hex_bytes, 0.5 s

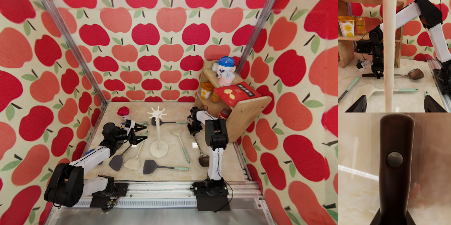R 194 883 518, -5 100 -4, 96 6 28, 21. L -140 642 381, 99 1 16, 16 -6 -99, 69. Camera 903, 0 77 64, 100 0 0

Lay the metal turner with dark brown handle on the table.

7FE8158007F6803805FFF8008008008008008003CC
